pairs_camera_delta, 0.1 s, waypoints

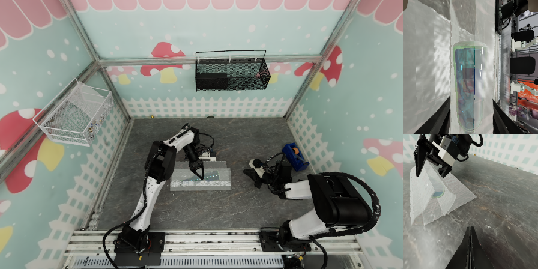R 234 198 809, -76 -14 64, 57 -63 53, 0. L 0 210 797, 43 90 6, 1 7 -100, 54. Camera 796, 0 -63 -77

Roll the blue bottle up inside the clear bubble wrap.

R: position x=+0 y=+0 z=+0 rotation rx=-0.3 ry=-0.1 rz=-0.2 | L: position x=+0 y=+3 z=+16 rotation rx=+3.0 ry=-0.1 rz=+1.5 grip=-12
